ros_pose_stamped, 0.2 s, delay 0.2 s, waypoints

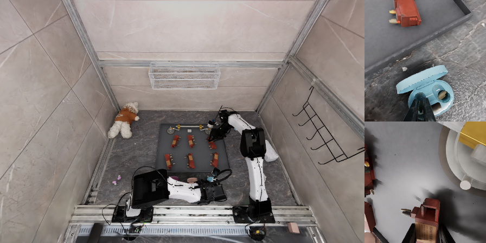R 442 -147 30, -14 49 -86, 32 -80 -50, 28. L 142 -98 34, 54 -30 -79, -50 -87 -1, 7. Camera -121 62 902, 64 0 -77, 0 -100 1
right_pose: {position: {x: 0.4422, y: -0.1475, z: 0.0303}, orientation: {x: -0.949, y: -0.174, z: 0.024, w: 0.260}}
right_gripper: {position: 0.0280}
left_pose: {position: {x: 0.1424, y: -0.0984, z: 0.0340}, orientation: {x: 0.912, y: -0.246, z: 0.317, w: 0.078}}
left_gripper: {position: 0.0071}

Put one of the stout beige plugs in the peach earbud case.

right_pose: {position: {x: 0.4474, y: -0.1496, z: 0.0475}, orientation: {x: -0.948, y: -0.175, z: 0.019, w: 0.266}}
right_gripper: {position: 0.0376}
left_pose: {position: {x: 0.1426, y: -0.1028, z: 0.0577}, orientation: {x: 0.914, y: -0.247, z: 0.313, w: 0.078}}
left_gripper: {position: 0.0096}
